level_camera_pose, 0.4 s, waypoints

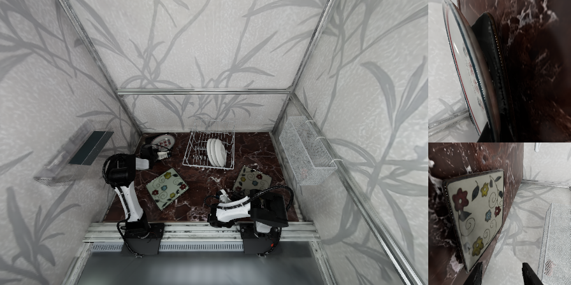R 142 787 279, 50 40 77, 17 -92 36, 40. L -422 872 640, -1 56 83, 5 83 -56, 5. Camera 905, -1 77 64, 100 1 0
R536697320550540577517408536040 L395718410499556583505583444005

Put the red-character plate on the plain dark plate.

L390719411490552585507585449000
